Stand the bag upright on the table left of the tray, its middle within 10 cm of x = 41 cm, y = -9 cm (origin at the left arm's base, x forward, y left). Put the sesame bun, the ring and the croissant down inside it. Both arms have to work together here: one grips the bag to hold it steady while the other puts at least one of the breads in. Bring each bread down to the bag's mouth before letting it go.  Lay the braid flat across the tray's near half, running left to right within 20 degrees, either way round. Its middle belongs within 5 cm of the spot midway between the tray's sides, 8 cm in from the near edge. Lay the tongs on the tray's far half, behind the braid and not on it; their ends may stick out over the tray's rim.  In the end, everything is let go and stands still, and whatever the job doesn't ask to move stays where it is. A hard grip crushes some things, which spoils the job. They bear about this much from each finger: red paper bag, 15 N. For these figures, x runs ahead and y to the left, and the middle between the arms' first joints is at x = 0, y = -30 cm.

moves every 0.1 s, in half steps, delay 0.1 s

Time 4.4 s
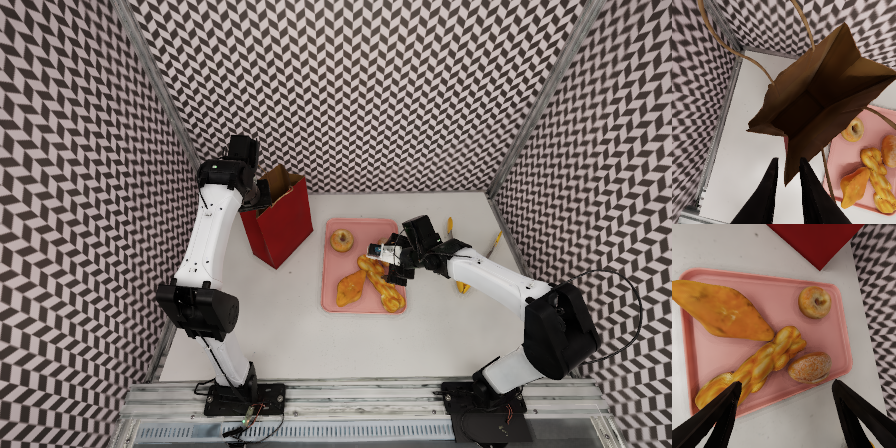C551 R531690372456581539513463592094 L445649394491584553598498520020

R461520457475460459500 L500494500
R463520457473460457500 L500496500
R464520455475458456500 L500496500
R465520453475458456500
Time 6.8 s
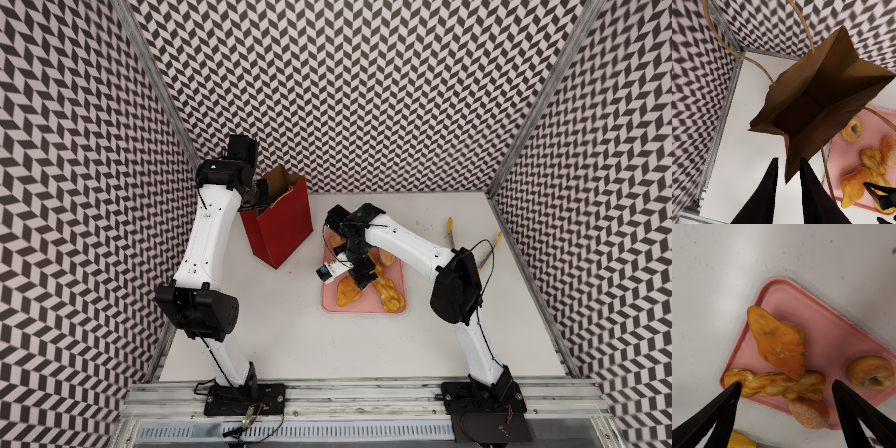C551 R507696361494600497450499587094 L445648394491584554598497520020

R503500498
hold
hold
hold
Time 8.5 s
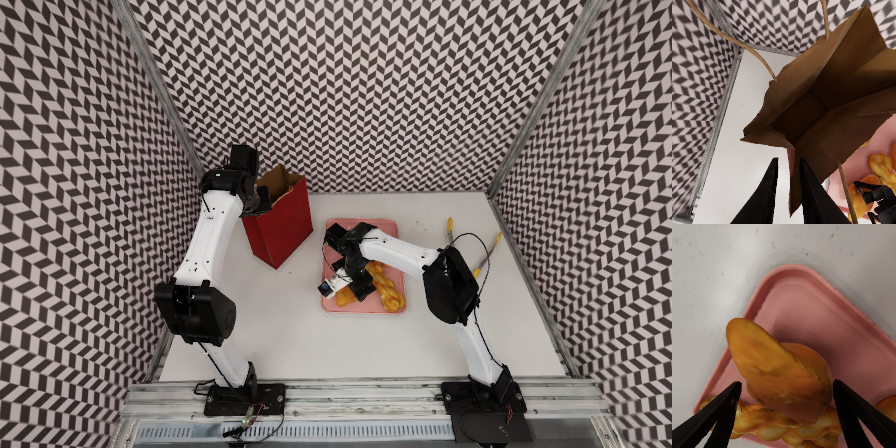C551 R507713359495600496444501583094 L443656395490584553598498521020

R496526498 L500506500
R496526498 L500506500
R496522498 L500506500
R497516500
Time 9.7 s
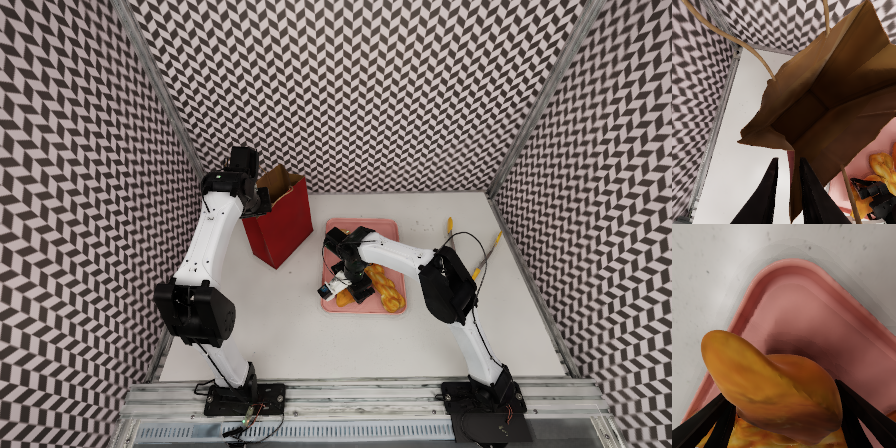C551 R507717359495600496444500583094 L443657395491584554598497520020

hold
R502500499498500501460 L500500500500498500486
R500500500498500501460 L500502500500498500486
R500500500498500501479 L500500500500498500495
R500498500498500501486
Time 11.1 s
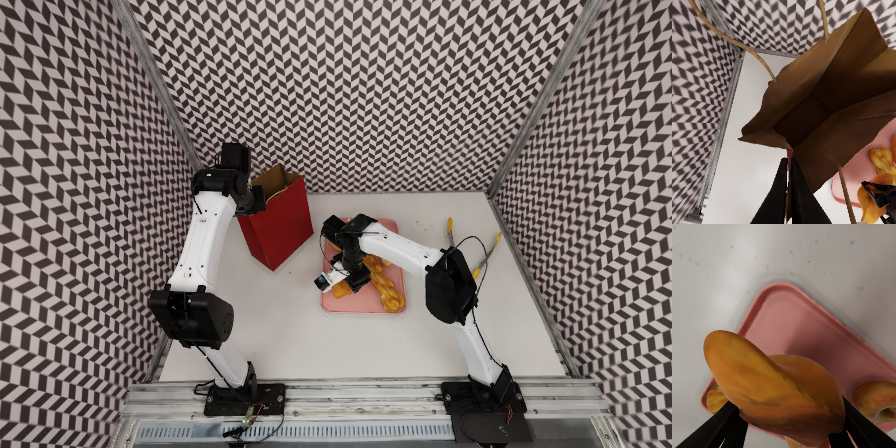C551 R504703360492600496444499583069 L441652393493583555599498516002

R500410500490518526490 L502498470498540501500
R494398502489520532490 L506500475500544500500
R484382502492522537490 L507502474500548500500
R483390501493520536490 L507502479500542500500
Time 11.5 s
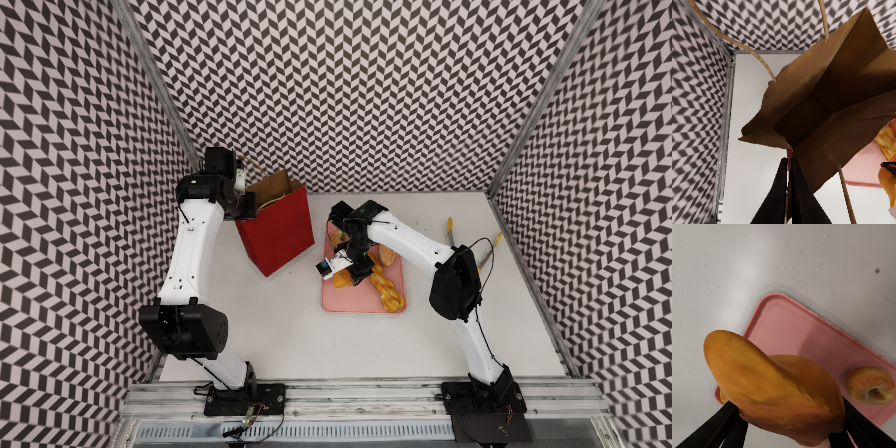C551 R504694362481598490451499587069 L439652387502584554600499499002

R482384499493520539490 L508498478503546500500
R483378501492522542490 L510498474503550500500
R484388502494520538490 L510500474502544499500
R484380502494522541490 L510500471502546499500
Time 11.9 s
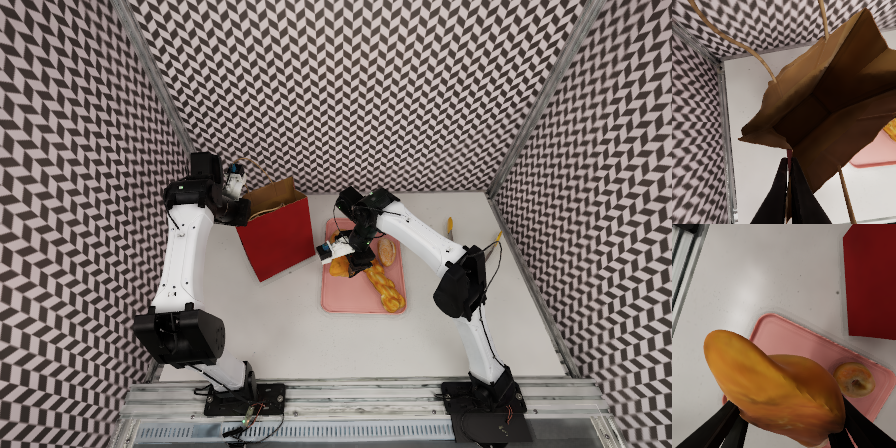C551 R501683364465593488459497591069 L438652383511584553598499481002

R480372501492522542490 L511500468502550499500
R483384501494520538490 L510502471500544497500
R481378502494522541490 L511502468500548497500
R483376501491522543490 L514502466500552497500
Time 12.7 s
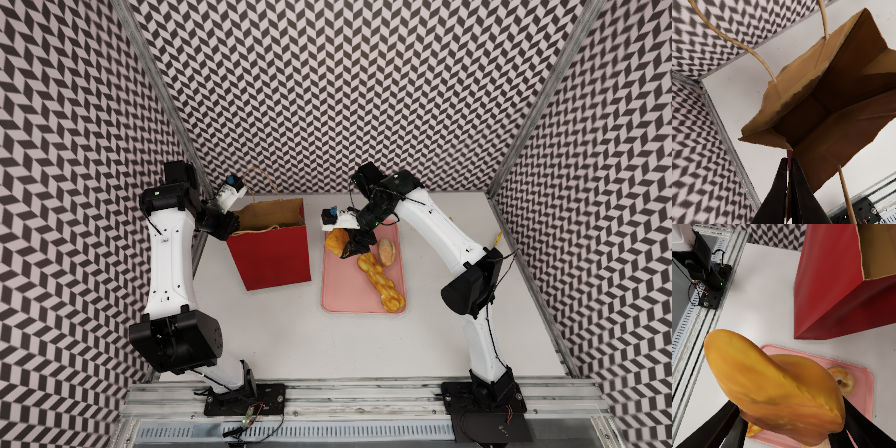C551 R497661367438578488480499598069 L435653374528584546585501447002

R471372508499520547490 L513508482501538494500
R462370510497524551490 L516522485499532493500
R444372514500524554490 L516528488498522491500
R433378515500524551490 L515530490498516491500
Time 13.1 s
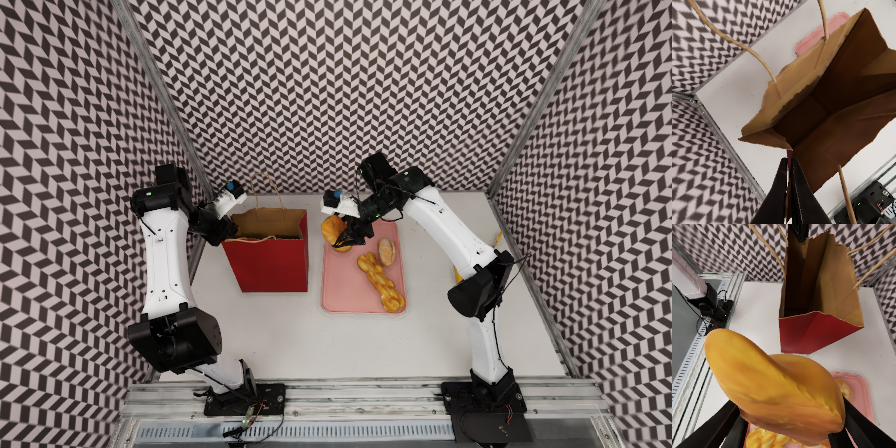C551 R493650369425566492491502600069 L435654371534584542576502435002

R431386519505520547490 L516518498501512492500
R429404513507516541490 L514506499502508493500
R438420509509512534490 L513504500499508493500
R448426508510510528490 L513504500499506493500
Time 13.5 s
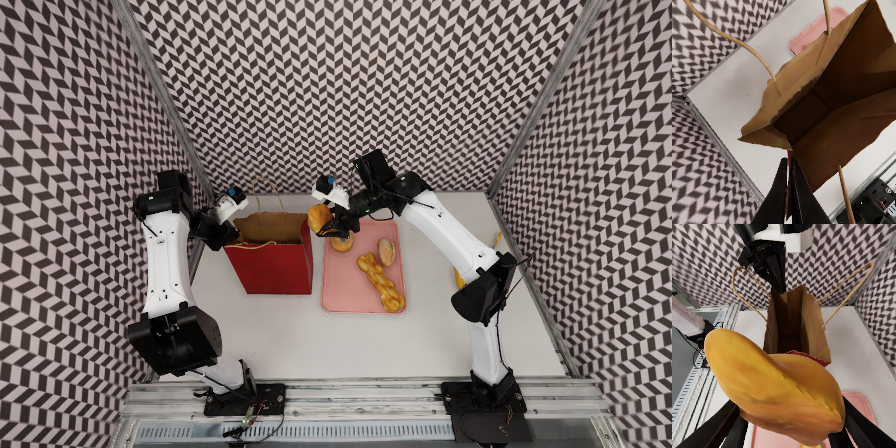C551 R484642372415553498500503600069 L435657370535584541574502433002

R458430511510510525490 L514504499499506493500
R466440515510510522490 L513504500499506493500
R470448517512510518490 L513504497499506493500
R472456517511510517490 L512504498498506494500
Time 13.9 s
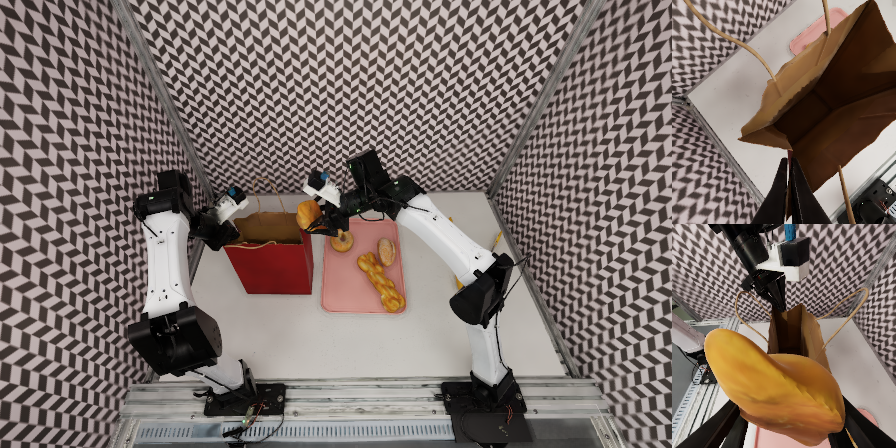C551 R478638372411546500502504600069 L436657371536584541573502432002

R472462517511510514490 L510504497498504494500
R472466517510508513490 L507504497
R472470517510508513490 L506504498
R478470517509508511490 L503504498
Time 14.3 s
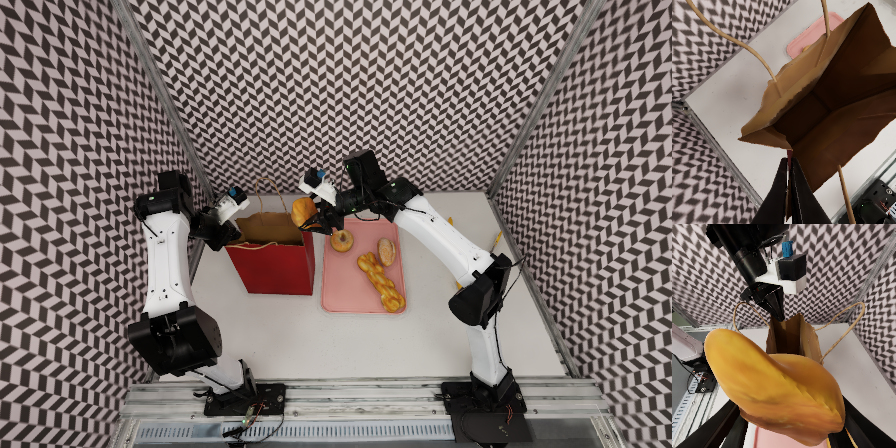C551 R475636373410544502504503600069 L437657371538583541572501431002

R484464515510508513490 L502504499
R490460513512508511490 L502504499
R490460513512506511490 L500504500
R492464512510506510490 L500504500
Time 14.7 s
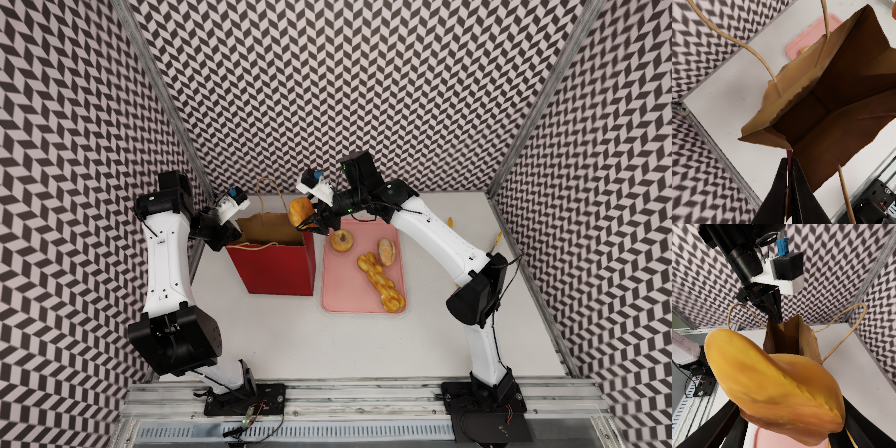C551 R474637373410543503505503600069 L437657370539583540572500430002

R492464509510506510490 L500504500
R493466508510504510490 L499504498
R497470505509504508490 L499504498
R500476503507502505490
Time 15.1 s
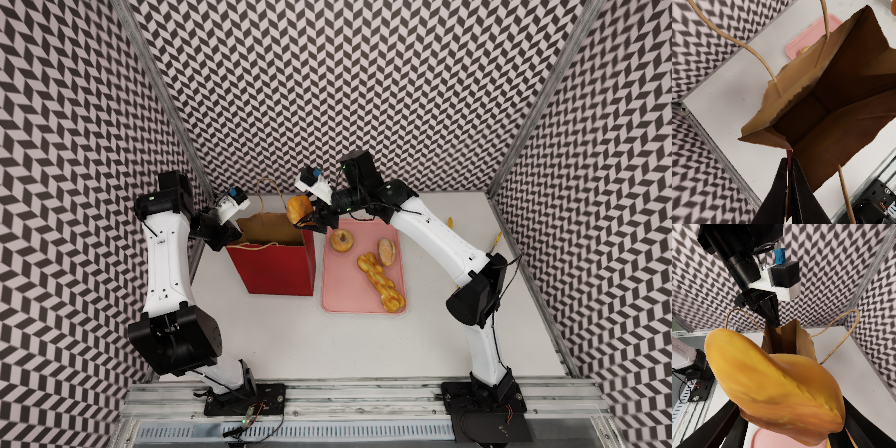C551 R473635374409541506507501600069 L437657370539583540572500430002

R503482500
R503486498
R502494496
R502498496
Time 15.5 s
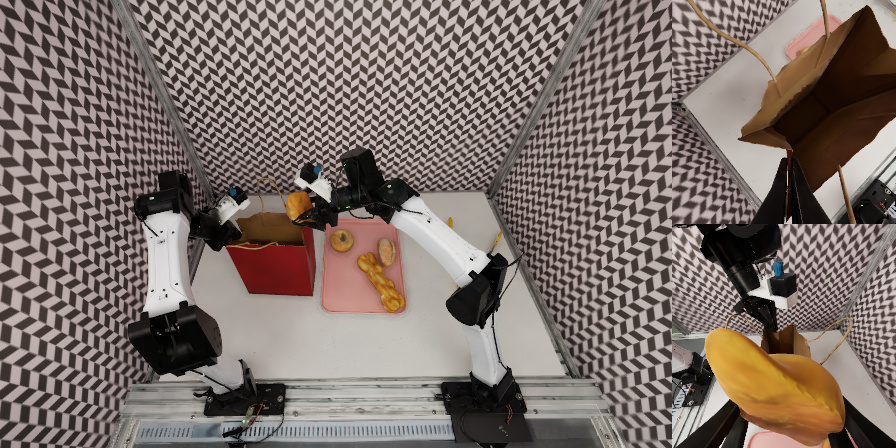C551 R472633375408539507508499600069 L437657370539583540572500430002

R503496498
R503498498
R502498496
R503500498
R503500498
R503500498
R503498498
R502498496
R503498498
R502496499
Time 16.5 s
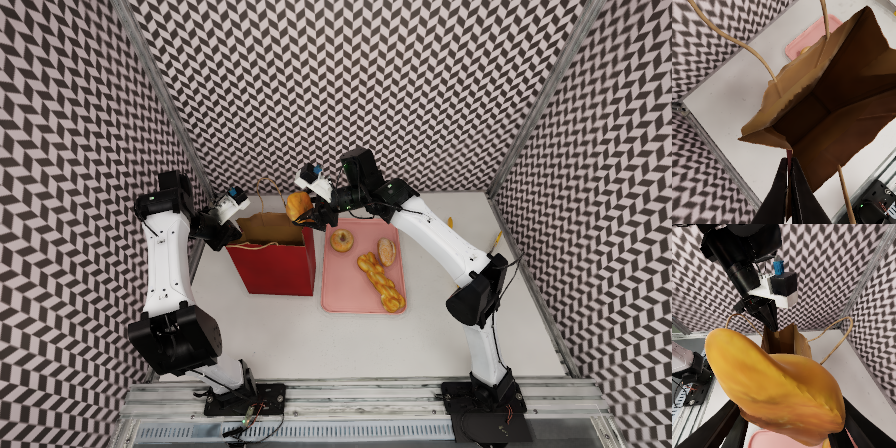C551 R473633375408539507508499600069 L437657371539582541572500430002

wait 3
R476496502499504506490
R453494505500508510490
R425496509501512514490
R410504518501516517490
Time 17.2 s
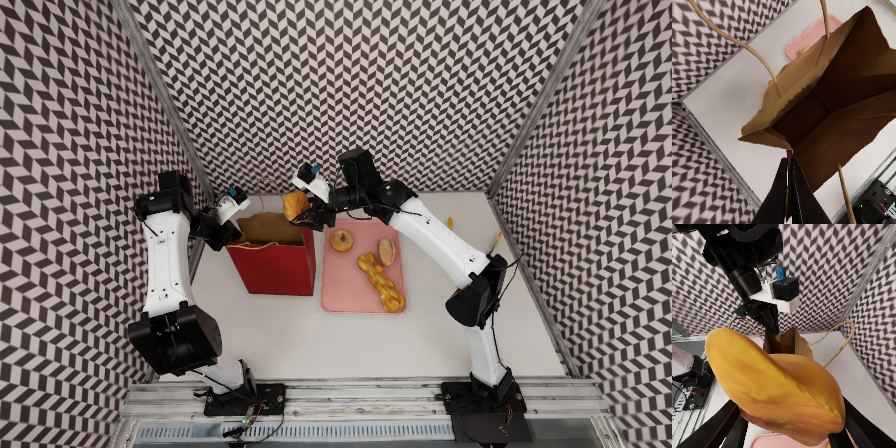C551 R470631374408537508508499600069 L437657371539582541572500430002

R414516530500518516490
R430550538497516505490
R447568540495514497490
R460568537495512494490
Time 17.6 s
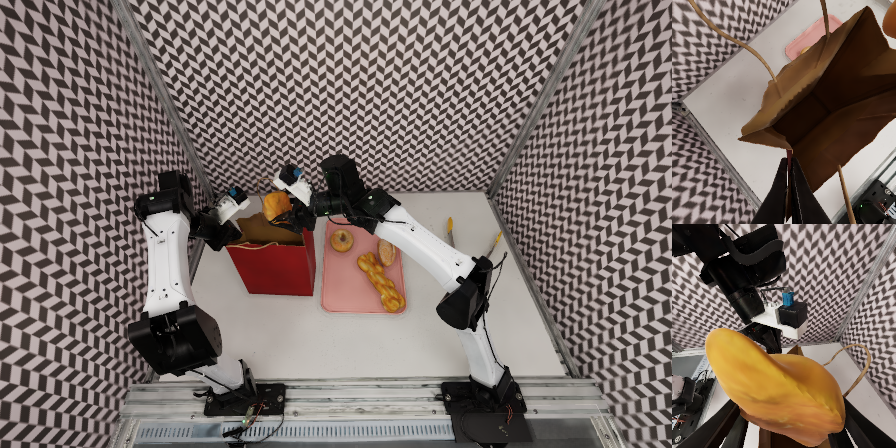C551 R460630373406531513513498599069 L437657371539582541572500430002

R468556531498508494490
R475552523498506494490
R479552519497504493490
R481556518497504493490
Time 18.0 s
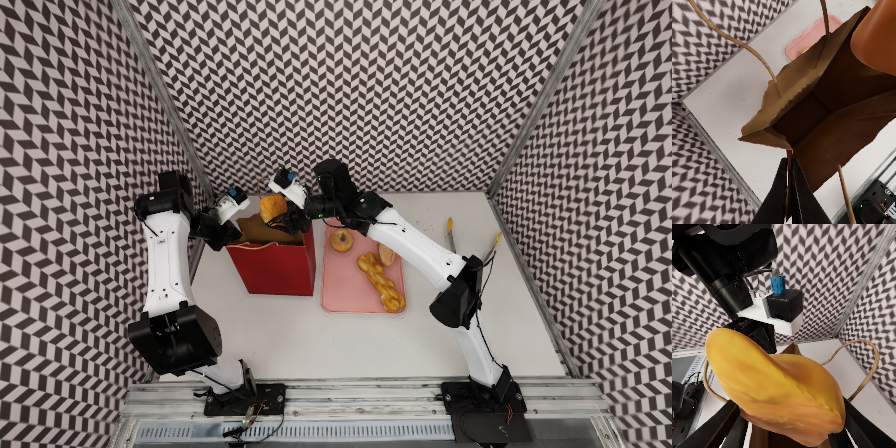C551 R457634375407533515515498599069 L437657371539582541572500430002

R481562518495504491490
R481566515495504491490
R481570515496502488490
R481576515494502487490
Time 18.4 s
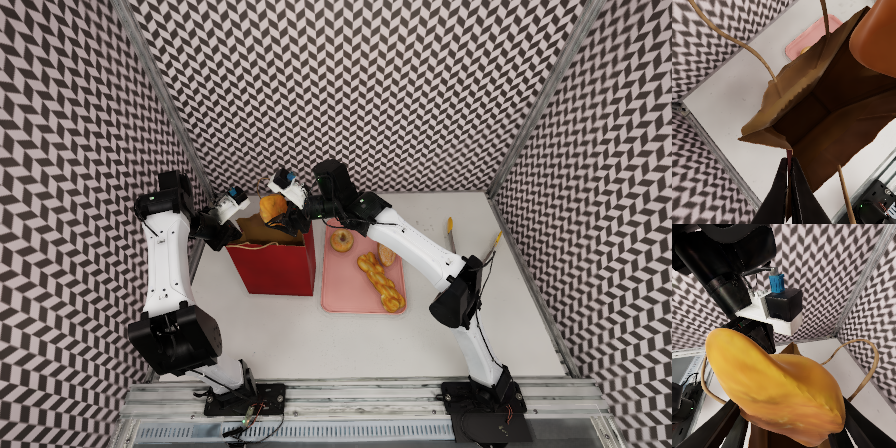C551 R457634375407533516516498599069 L437657371539582541572500430002

R482572517496502488490
R482568517494502489516
R484562515495502491516
R484560515495502491512
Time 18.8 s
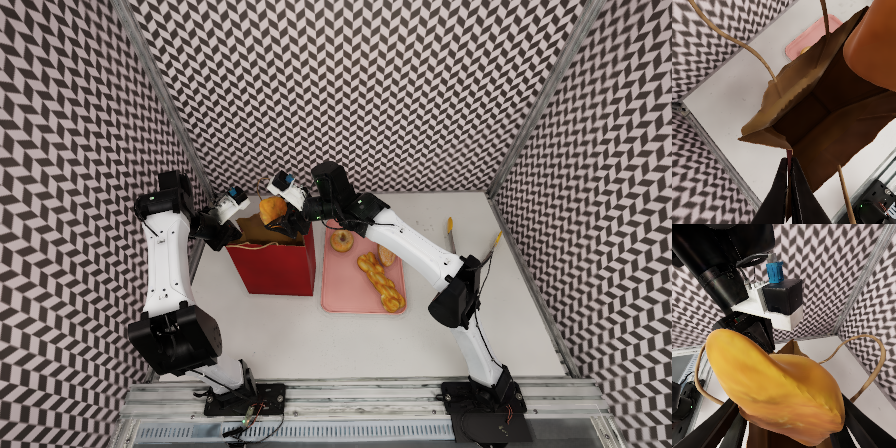C551 R457636375408535516516498599078 L437657371539582541572500430002

R484560515495502491500
R483560514495502491500
R486552511497500493500
R491532507
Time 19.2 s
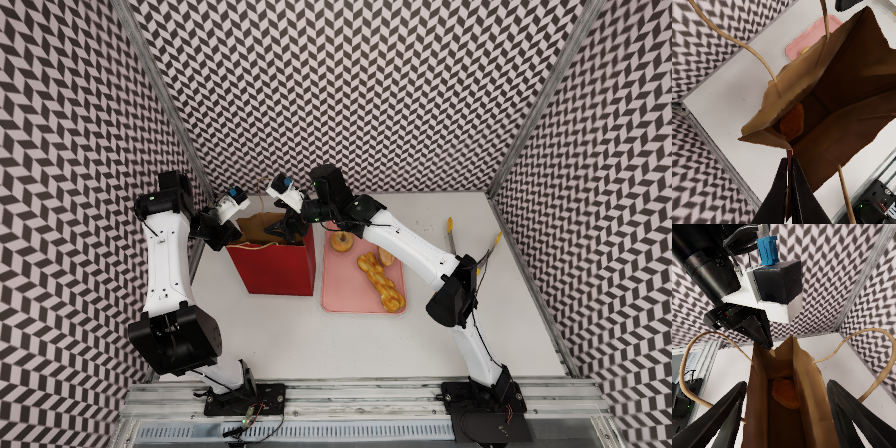C551 R455641376409538516517500599083 L437657371539582541572500430002

R497510502
hold
R502496499
R502494499
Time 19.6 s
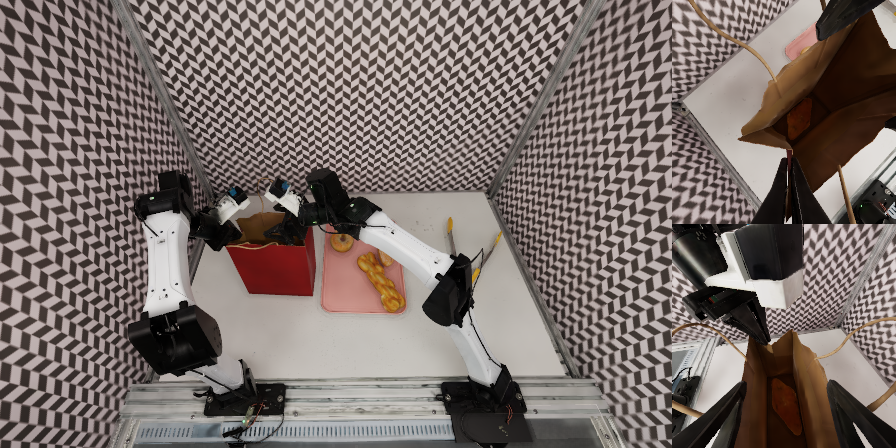C551 R454645377409539515517500599083 L437657371539582541572500430002

R503496500
R502494499
R502496499
R502494499
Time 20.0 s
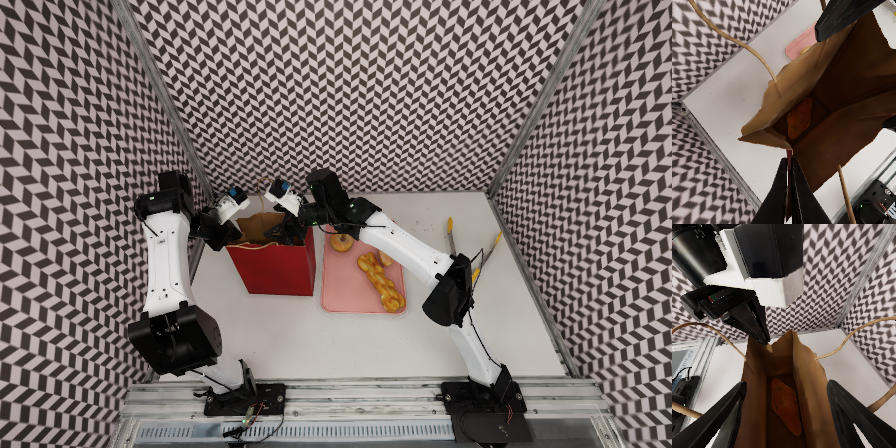C551 R454645377409539516517500599083 L437657371539582541572500430002

R502494499
R502492499
R502492499
R502492499
R502492499
R502492499
R502494499
R502492499
R502494499
R502494499
R502494499
R502494499
R502494499
R502494499
R502494499
R502494499
R529488495499504498500
R557480491499508496500
R581474489499510493500
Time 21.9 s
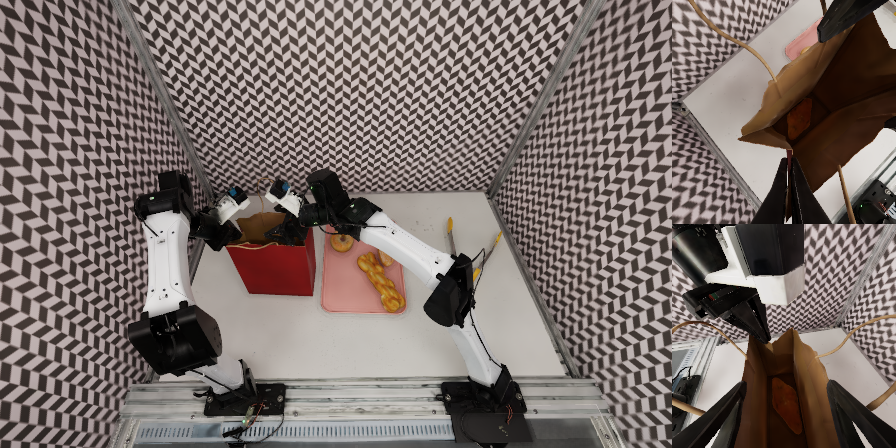C551 R456645376410540515517500599083 L437657371539582541572500430002

R590468494502512493500
R594482499500514490500
R564508503497512490500
R562534507492516483492
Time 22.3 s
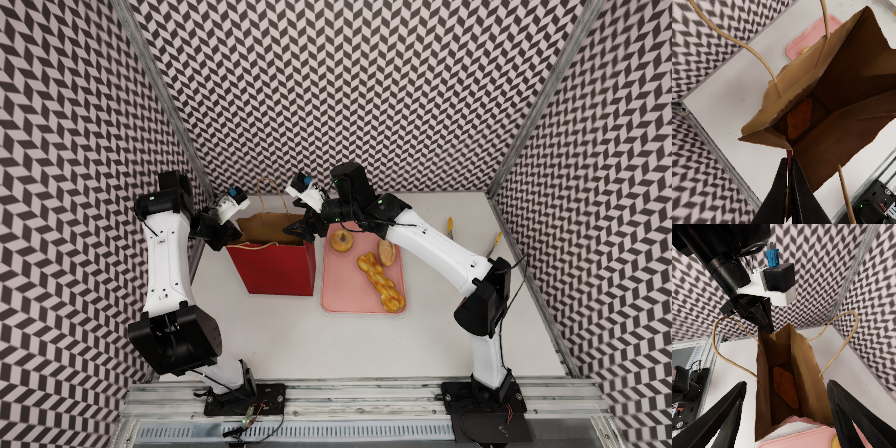C551 R470636373411540520521499598083 L437657371539582541572500430002

R568550512488520482492
R567556510487522480495
R572554517484530480500
R574556523481538479500
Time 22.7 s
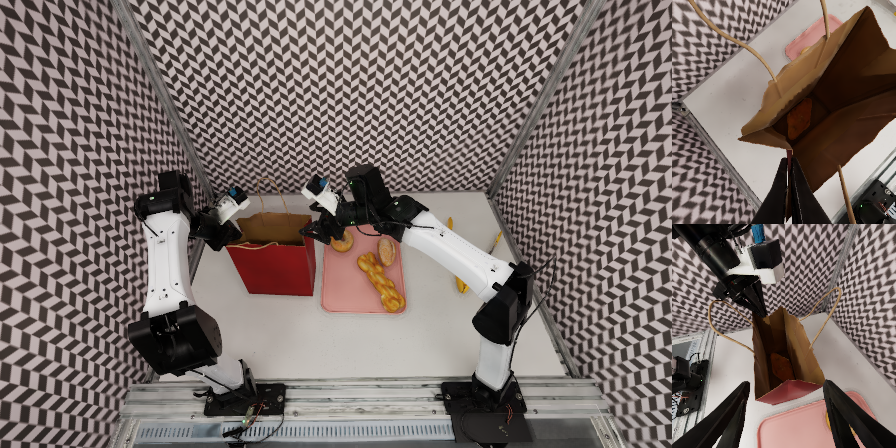C551 R480639373415546525528500596076 L437657371539582541572500430002

R575574527474544477500
R576588531471548477500
R558574528475538482500
R558576528475538482500
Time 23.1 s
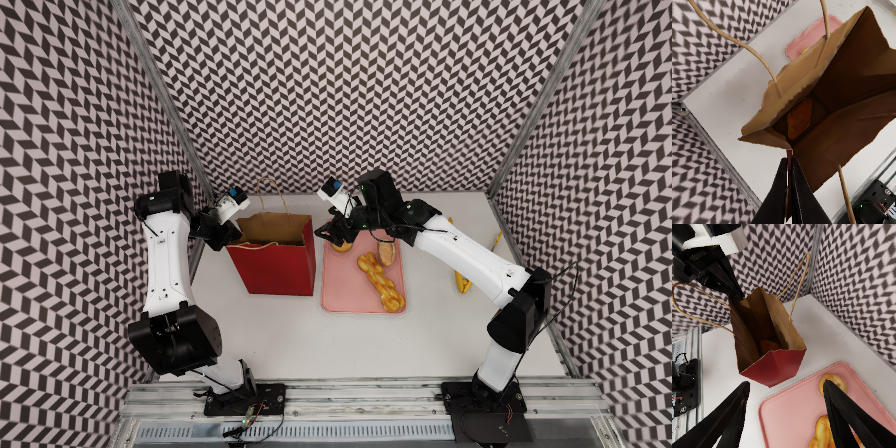C551 R490646376424555535545505589076 L437657371539582541572500430002

R564574528475540482500
R556566522479534483500
R562570523478538482500
R566574522477540480500
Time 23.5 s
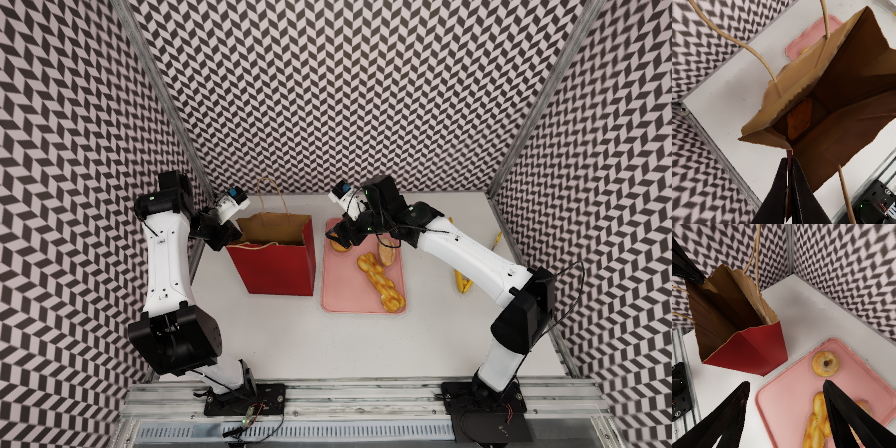C551 R498654380434563541558509581076 L437657371539582541572500430002

R555564518479534483500
R562570520478538482500
R569574522477540480500
R559568517479534483500
